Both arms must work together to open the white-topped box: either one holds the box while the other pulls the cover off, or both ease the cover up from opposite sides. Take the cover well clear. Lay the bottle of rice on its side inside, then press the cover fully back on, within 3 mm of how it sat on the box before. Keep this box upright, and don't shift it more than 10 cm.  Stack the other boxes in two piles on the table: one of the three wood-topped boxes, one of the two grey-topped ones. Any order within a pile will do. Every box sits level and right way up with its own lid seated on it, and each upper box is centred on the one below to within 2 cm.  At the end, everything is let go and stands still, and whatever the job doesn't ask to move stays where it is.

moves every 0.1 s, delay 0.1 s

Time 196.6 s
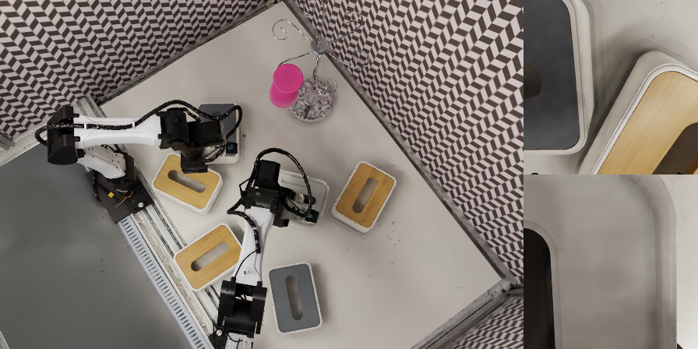C575 R517821309541591507473519406050 L454816341513599500504500400068

R501503503495498510500
R500502504494498509500
R500502506493498507500
R499502506492498506500
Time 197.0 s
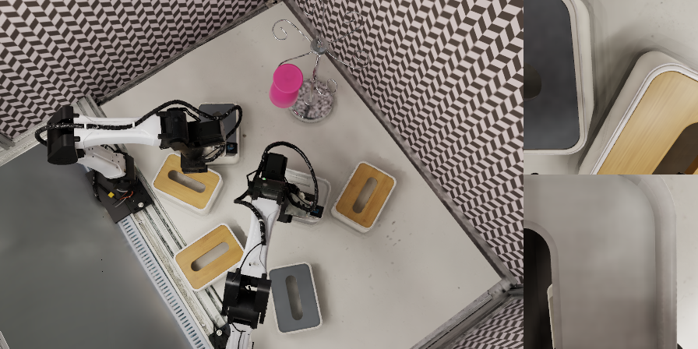C575 R518822310535594501472511405050 L454816341513599500504500400068

R499502505491498506500
R499502504491499506500
R499503503491499506500
R498502499493499505500
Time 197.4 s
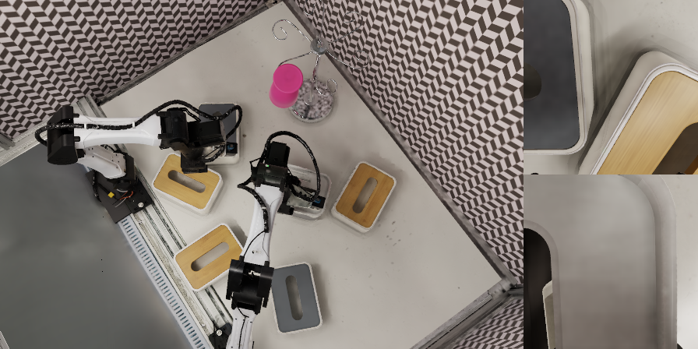C575 R518822313533594494473504404050 L454816341513599500504500400068

R498503496495499504500
R498502494497499504500
R498501495498499504500
R498501496498499504500
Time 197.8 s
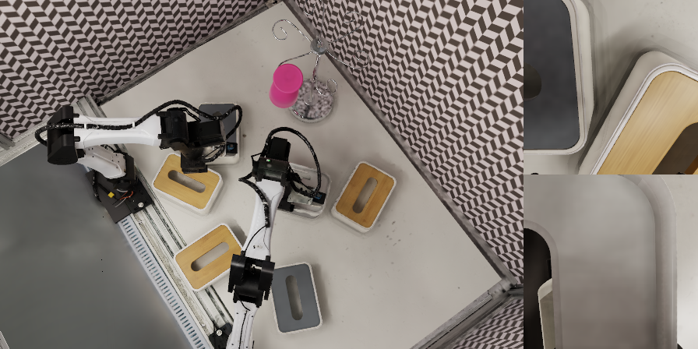C575 R518822314532594491473500404050 L454816341513599500504500400068

R498501496498499504500
R498501496498499504500
R498502496498500503500
R498503497
R499502498
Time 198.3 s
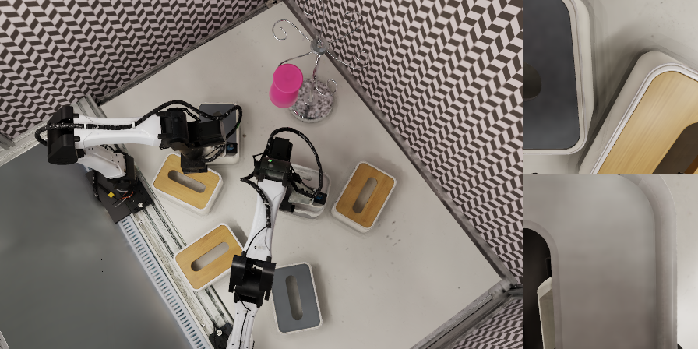C575 R518822314530595490473499404050 L454816341513599500504500400068

R499502498
hold
hold
hold
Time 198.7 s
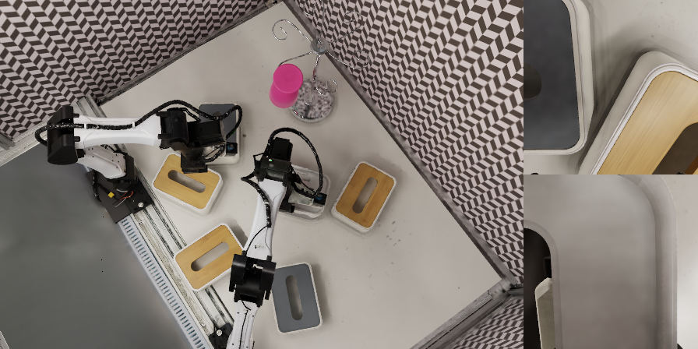C575 R518822314529595489473497404050 L454816341513599500504500400068

hold
R500505500
R500510500500500499500
R500513500
R501514500
R501510503
R501509503502500498500
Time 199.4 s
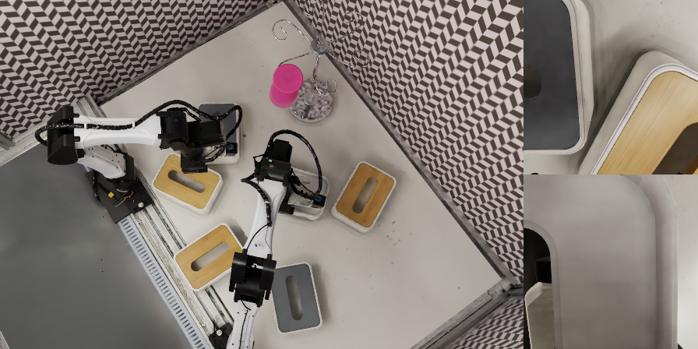C575 R518825313528595487473495404051 L454816341513599500504500400068

R501510503502500497500
R501511503502500497500
R502509503502500497500
R502507503
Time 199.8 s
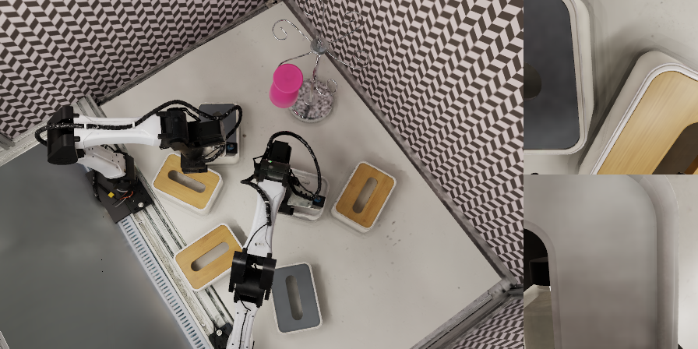C575 R518828313529595488473496404050 L454816341513599500504500400068

R502506502
R502506502
R501506503
R501506503
R501506503
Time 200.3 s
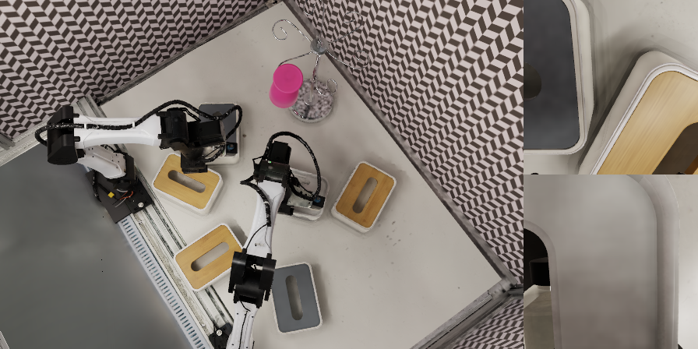C575 R518828313530595488473496404050 L454816341513599500504500400068

R502506502
R502506502
R502506502
R501506503
R501506503
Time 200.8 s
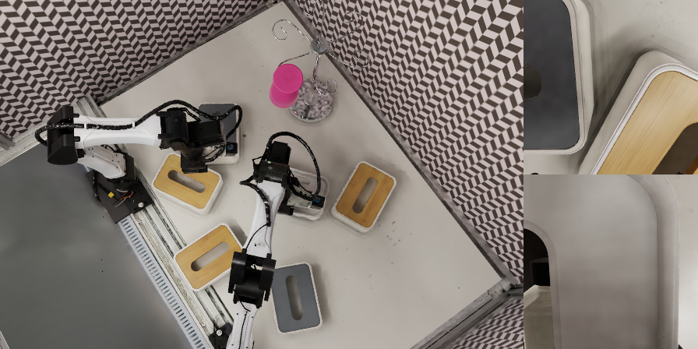C575 R518828313530595488473497404050 L454816341513599500504500400068

R501506503
R501506503
R501507502498500500500
R501507501494500501500
R501507502495500501500
R501508501496500501500
R500507499497500501500
R499507499497500501500
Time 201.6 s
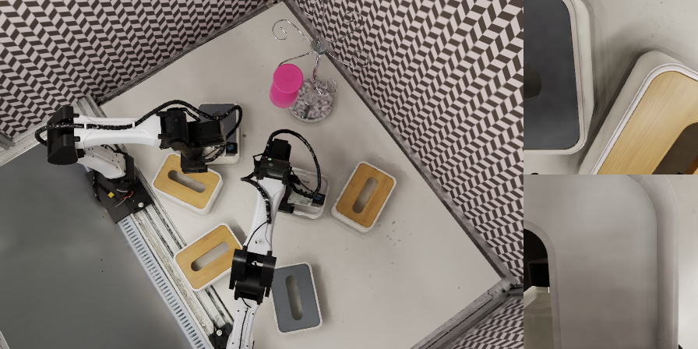C575 R518828314530594487473495404050 L454816341513599500504500400068

R499507499497500501500
R499507499
R499507499
R500507499
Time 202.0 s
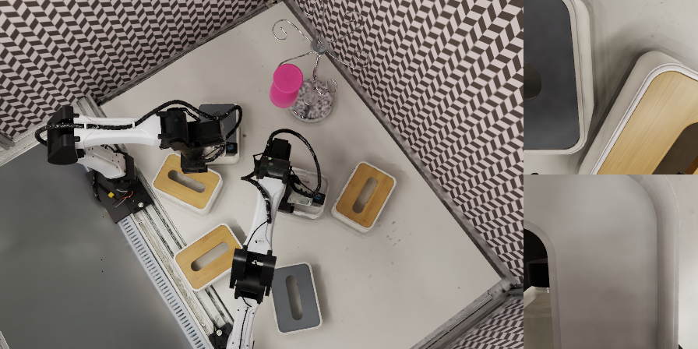C575 R518828314530594486473494404050 L454816341513599500504500400068

R500506499
R500506499
R500506499
R500506499
R499506499
R500504499
R500503499
R500503499499500500519
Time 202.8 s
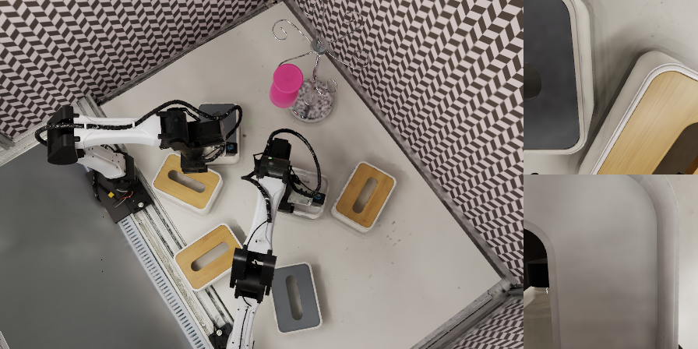C575 R518828313530594485473493404050 L454816341513599500504500400068

R500503499499500500519
R500501499500500500512
R500497501
R500497501
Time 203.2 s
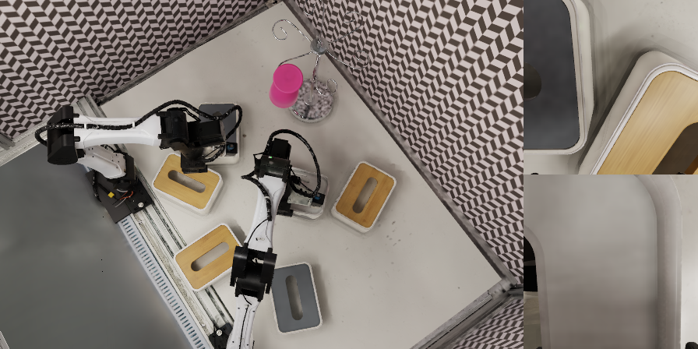C575 R518830313530594483474491404068 L454816341513599500504500400068

R500497501
R500494501
R500492502
R499476503506500499500
R497461504510500498500
R504451506512496498500
R511441507515492497500
R526440510514486497500
R539445512514481496500
R537456512512483496500
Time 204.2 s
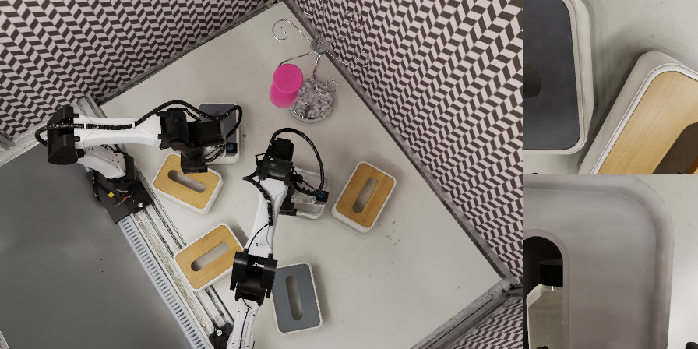C575 R521823313530595488481494402068 L454816341513599500504500400068

R539464513510481496500
R538465514509477495500
R530464516510480495500
R535465516510478494500
